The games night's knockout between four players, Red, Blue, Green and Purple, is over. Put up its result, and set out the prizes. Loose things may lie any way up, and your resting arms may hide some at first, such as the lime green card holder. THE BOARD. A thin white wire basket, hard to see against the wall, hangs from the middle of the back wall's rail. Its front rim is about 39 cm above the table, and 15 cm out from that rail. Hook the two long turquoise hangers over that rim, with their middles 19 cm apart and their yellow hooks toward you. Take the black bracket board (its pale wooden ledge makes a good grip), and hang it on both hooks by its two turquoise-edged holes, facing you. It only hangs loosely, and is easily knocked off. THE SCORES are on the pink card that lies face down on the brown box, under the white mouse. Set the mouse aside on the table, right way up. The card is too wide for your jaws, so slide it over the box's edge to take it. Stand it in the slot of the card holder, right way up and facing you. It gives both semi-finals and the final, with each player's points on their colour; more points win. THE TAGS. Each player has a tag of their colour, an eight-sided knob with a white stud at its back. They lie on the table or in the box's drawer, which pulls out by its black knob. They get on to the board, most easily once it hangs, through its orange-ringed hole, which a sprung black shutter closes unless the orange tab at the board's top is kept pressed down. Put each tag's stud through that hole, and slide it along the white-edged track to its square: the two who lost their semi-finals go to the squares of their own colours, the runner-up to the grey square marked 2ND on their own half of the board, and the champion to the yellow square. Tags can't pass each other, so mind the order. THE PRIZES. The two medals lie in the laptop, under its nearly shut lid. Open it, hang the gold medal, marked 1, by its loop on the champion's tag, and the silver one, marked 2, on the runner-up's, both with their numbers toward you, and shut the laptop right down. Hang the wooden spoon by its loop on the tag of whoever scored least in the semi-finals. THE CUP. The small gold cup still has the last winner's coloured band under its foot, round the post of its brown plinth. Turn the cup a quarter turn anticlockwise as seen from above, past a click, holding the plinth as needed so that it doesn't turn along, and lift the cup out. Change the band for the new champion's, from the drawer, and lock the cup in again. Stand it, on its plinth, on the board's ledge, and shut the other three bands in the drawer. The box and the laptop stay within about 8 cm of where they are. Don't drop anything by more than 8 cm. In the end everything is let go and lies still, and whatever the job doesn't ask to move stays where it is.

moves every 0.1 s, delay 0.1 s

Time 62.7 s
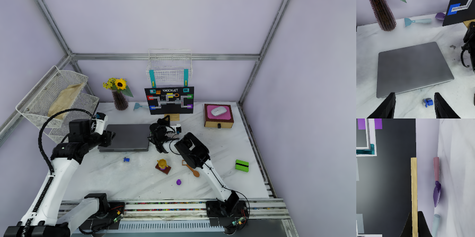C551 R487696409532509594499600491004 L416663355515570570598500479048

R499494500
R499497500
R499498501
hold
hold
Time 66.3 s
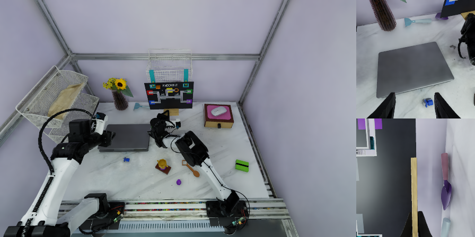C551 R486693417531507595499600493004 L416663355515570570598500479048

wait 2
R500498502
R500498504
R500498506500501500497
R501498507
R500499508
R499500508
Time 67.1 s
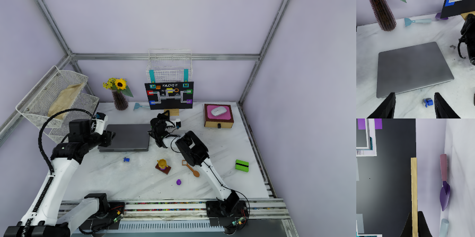C551 R487694418531507595499600493004 L416663355515570570598500479048

R499502508
R500503507
R501504507
R501504508
R502504508
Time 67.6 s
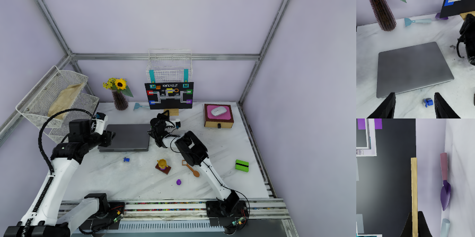C551 R486694418531507595498600494004 L416663355515570570598500479048

R502504507
R503504506
R503504506
R503504506
R503503506
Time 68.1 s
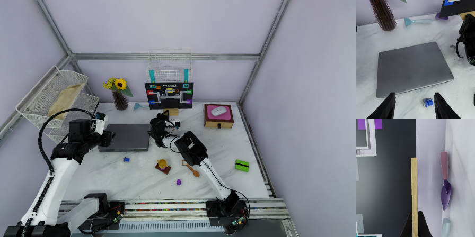C551 R485694419531506595497600495004 L416663355515570570598500479048

R503503505
R504503504
R504502503
R504502502
R504502502
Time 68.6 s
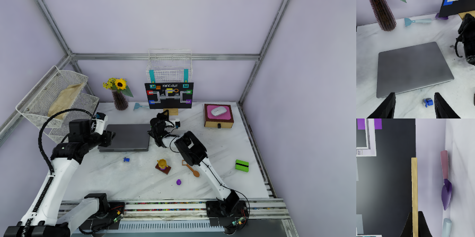C551 R485695419531506595496600495004 L416663355515570570598500479048

R504502502
R504501500
R504499498
R504498497
R504497495
R504495494
R503494492
R503494492
R503494493
R503493493
R503492493
R503492493
R503492493
R502492495
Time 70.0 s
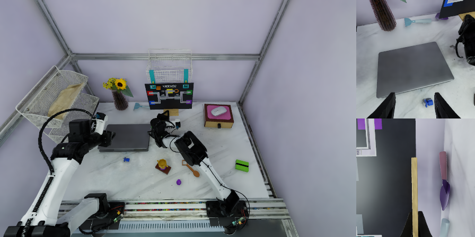C551 R486695419531507595497600494004 L416663355515570570598500479048

R500492496
R499493497
R499493498
R499494499
R498494500
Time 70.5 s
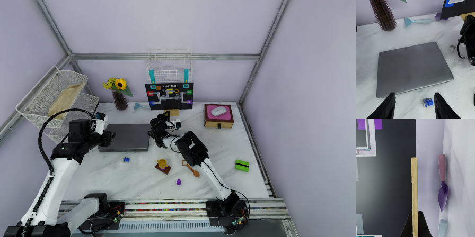C551 R487695418532508594499600492004 L416663355515570570598500479048

R498494500
R498495500
R498495501
R498495501
R498495501
R498496501
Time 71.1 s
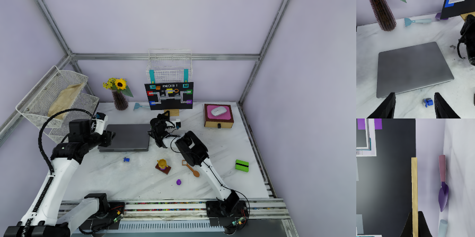C551 R487694417532508594500600492004 L416663355515570570598500479048

R498496501
R499496501
R499496500
R499497500
R499497500
R499497500
R499497501
R499498500
R499498501
R499498500
R499498500
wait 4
R500502500
R500504501
R500507501
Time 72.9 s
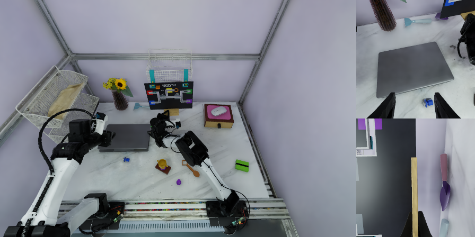C551 R486693418531507595500600493004 L416663355515570570598500479048

R500509502
R501513501
R501517501
R502519502
R502521502
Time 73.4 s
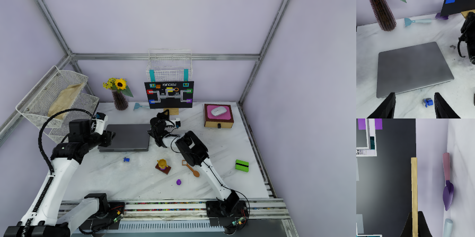C551 R486692418531506595497600495004 L416663355515570570598500479048

R502522502
R501522502
R501523501
R501523501
R501525501497500498497
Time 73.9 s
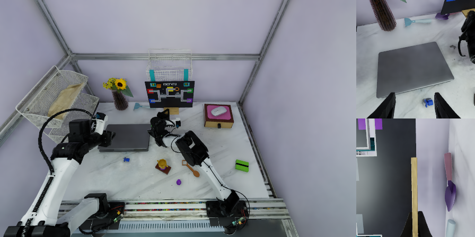C551 R486691418532505595497600496004 L416663355515570570598500479048

R501524501497500498497
R500522500497500498497
R500514500
R500507500
R501505499
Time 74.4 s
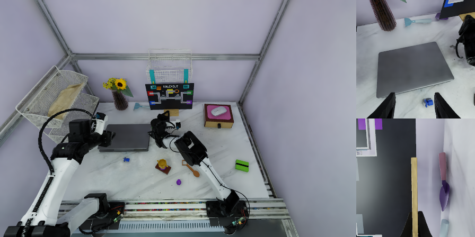C551 R486696419531506595497600495004 L416663355515570570598500479048

R500505499
R501505499
R501505500
R501504499
R501504499
R501504499
R501504499
R501504499
R501504500
R501503500
R501503500
R501503499
R501503499
R501503500
R501503500
R501502500
R501500499
R501498499
R501496499
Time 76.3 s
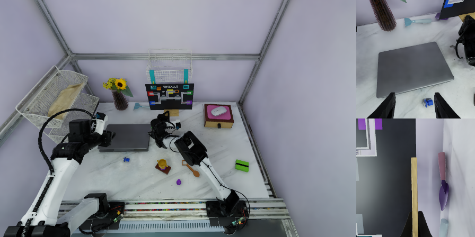C551 R486696418531507595497600494004 L416663355515570570598500479048

R500493499
R500490498
R500488498
R500486498
R500483498
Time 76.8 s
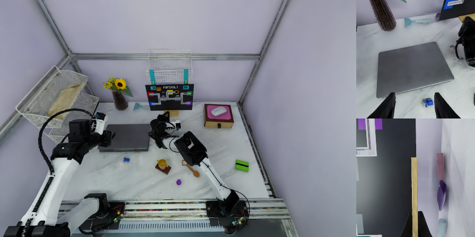C551 R486697418531507595498600493004 L416663355515570570598500479048

R500482499
R500481500
R500480500
R500480500
R500480500
R500480500
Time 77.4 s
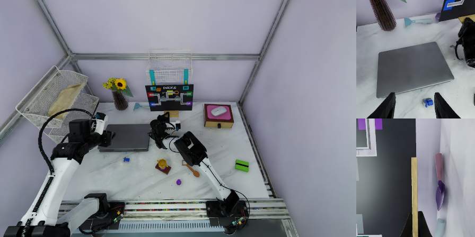C551 R486698418532508595498600492004 L416663355515570570598500479048

R500480500
R499481501
R499483502503499501497
R499484502503499502497
R499484502503499502497
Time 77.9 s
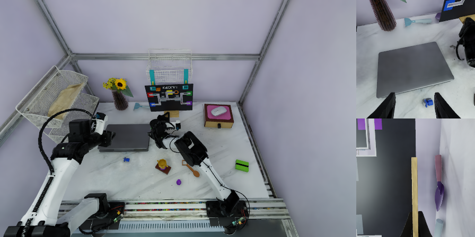C551 R487697417532509594500600491004 L416663355515570570598500479048

R499484502503500502497
R499485502503500502497
R500486502503500503497
R499487502504500503497
R499487502504500503497
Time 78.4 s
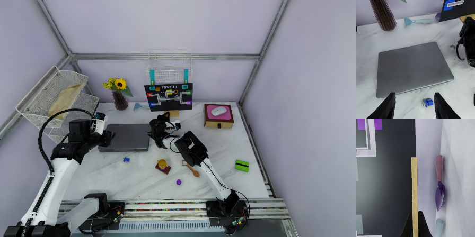C551 R487697417532509594501600490004 L416663355515570570598500479048

R500488502504500503497
R500488502503500504497
R500489502503500504497
R500491502503500504497
R500493502503500504497
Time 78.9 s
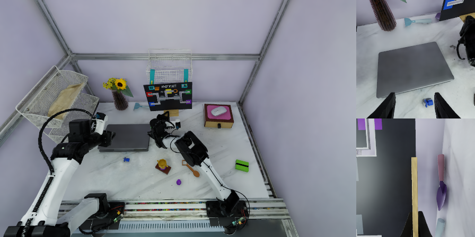C551 R486695417531508595502600491004 L416663355515570570598500479048

R501494501503501504497
R501495501502501503497
R501497501502501503497
hold
R501501499
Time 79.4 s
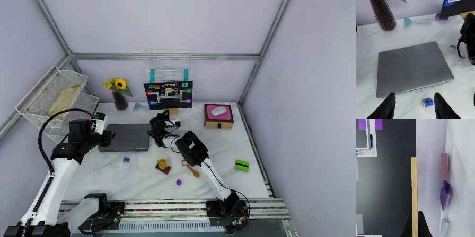C551 R486693418531507595500600493004 L416663355515570570598500479048

R501502499
R501502499
R500502499
R500503498
R498503498
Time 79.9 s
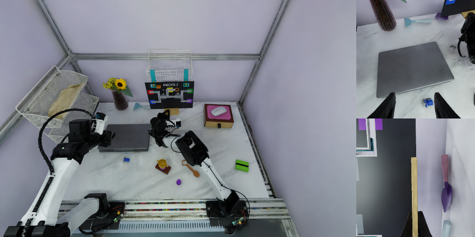C551 R487693418532507594498600493004 L416663355515570570598500479048

R496503497
R495503497
R497503498
R498503499
R498503499
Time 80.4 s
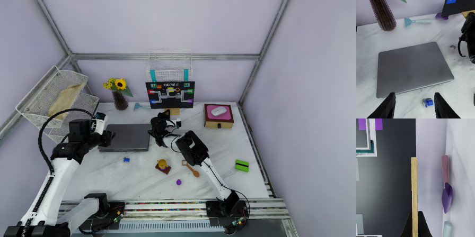C551 R487693418533507594498600494004 L416663355515570570598500479048

R498503499
R498503499
R498503499
R498503499
R498503499
R499503499
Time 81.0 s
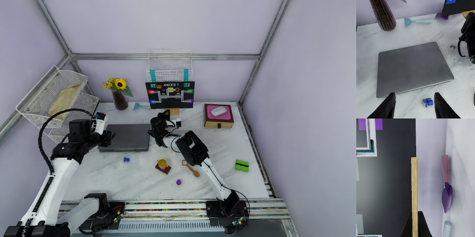C551 R487693418532507594498600494004 L416663355515570570598500479048

R500503500
R500502500
R499502502
R498501503
R498501505
R498502506
R498504507
R498508506
R499512507
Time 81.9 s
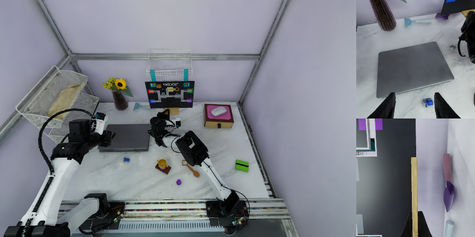C551 R486691419532506594497600495004 L416663355515570570598500479048

R500515507497500498497
R500515507497500498497
R499517506497500497497
R499517505497500497497
R499516505498500498497
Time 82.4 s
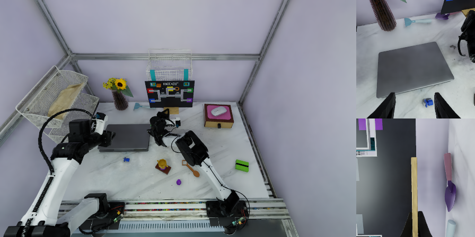C551 R486691419532506595496600495004 L416663355515570570598500479048

R499516505497500497497
R499517505497500497497
R500516504497500497497
R501515503497500496497
R502513502496500496497
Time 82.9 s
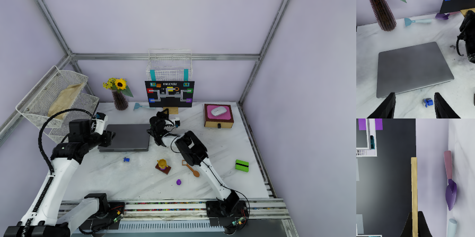C551 R485692420532505595494600496004 L416663355515570570598500479048

R502511501496500496497
R503508501497501496497
R503508501497501496497
R503507501497501496497
R503506501497501496497
R503506501497501496497
R502506501497500496497
R502504499498500497497
R502502497498500497497
R502502497498500497497
R502502496498500497497
R502505496498500497497
R502507496498500497497
R502508497498500497497
R502509498498500497497
R502508498498500497497
R502508498498500497497
R502508498498500497497
R502508498498500497497
R502508498498500497497
R501508498498500497497
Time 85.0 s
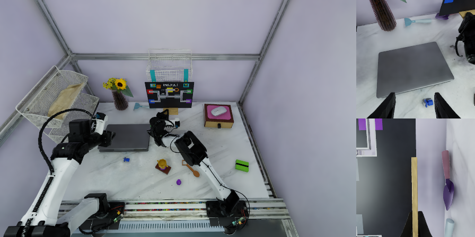C551 R486694420533507594498600494004 L416663355515570570598500479048

R500506498
R499505497
R499505497
R499505497
R499505497
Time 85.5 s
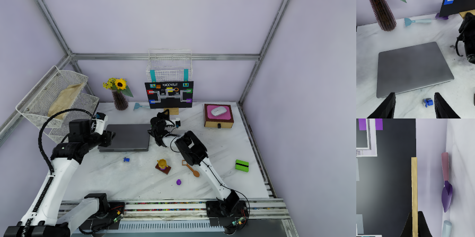C551 R486694420531506595498600494004 L416663355515570570598500479048

R499505497
R498503498
R499502500
R499501502
R498499504
R498500505
R498501506
R499503505
R498499505
R498501504
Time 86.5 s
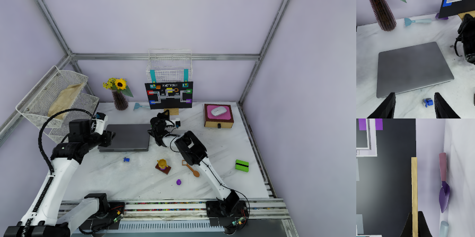C551 R486696421532507595499600493004 L416663355515570570598500479048

R498503504
R499503504
R499502503
R500502503
R500502503
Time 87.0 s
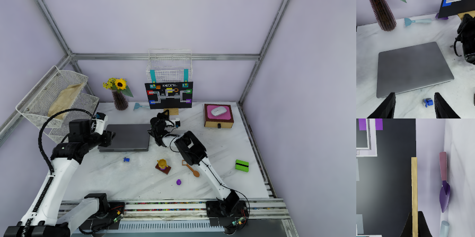C551 R486696421532507595498600494004 L416663355515570570598500479048

R500502503
R500502503
R500502503
R500502502
R501502502
R501502501
R501502501
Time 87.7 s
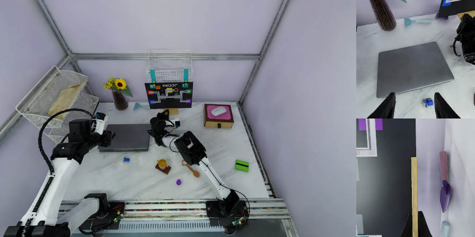C551 R485696421532506595498600494004 L416663355515570570598500479048

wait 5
R501501501499500500527
R500501501499500500527
R500499500501500501519
R497489497504500504500
R497490497504500504500
R497490497504500504500
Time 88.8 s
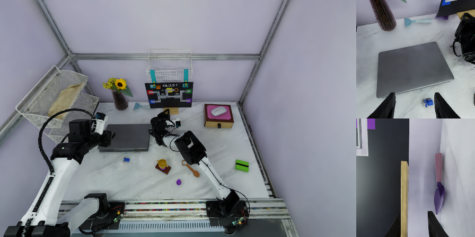C551 R486699422532509594501599490030 L416663355515570570598500479048

R498491497504500504500
R499491498503501504500
R499491498503500503500
R499491499503500503500
R498492499503500502500
R498492499
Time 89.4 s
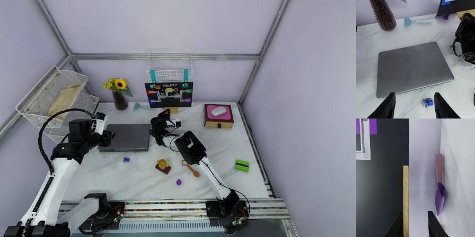C551 R487699422533508594499600492030 L416663355515570570598500479048

R498494499
R498496500
R498497500
R498497500
R498497500
R499497500
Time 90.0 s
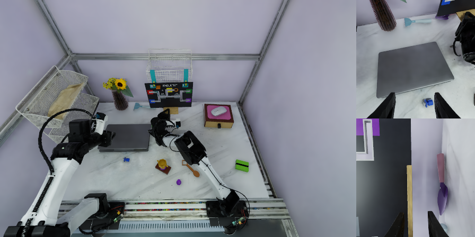C551 R487698422533507594498600493030 L416663355515570570598500479048

R499497500
R500497501
R500497501
R500497501
R500497501
R500497501
R500498501
R500498501
R500498501
R500498501
hold
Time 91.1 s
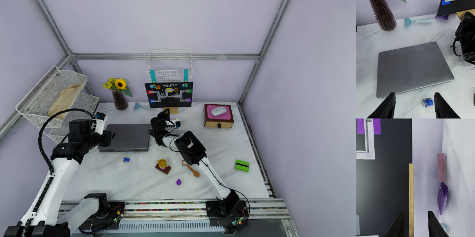C551 R486697422533507594499600493030 L416663355515570570598500479048

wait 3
R501505485497500497500
R502510471494501494500
R514512460486501485507
R524506457479500478506
R545507472473502472511
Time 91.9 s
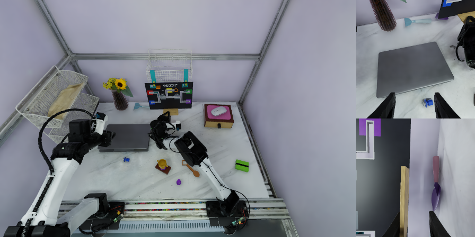C551 R488698413532513594508598484036 L416663355515570570598500479048

R564508488469504469508
R576510501467505469513
R581508506465505470509
R577505504464503473513
R572505501462501475508
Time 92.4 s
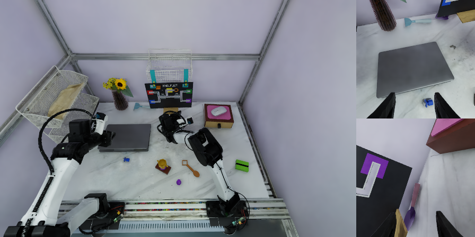C551 R516697412546533582535579449056 L416663355515570570598500479048

R568502500461500478512
R567497501461500480508
R569495498460501483513
R569495495458501484509
R568496496459501487512
